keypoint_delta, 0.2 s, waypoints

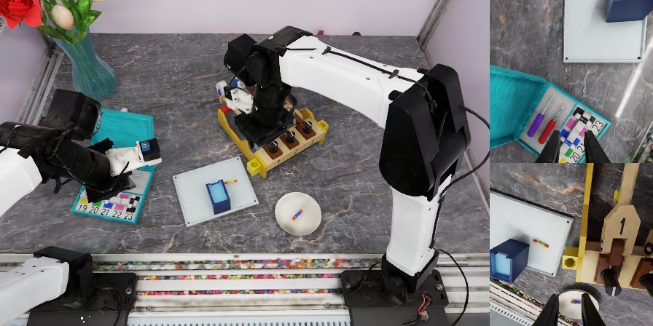R 38 592 396, -10 99 -6, 79 12 60, 21. L -229 599 315, 26 93 27, 34 17 -93, 22. Camera 709, 1 86 51, 100 -1 0

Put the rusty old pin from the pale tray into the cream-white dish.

R481498487495498496463498512 L500500500502501496499499504
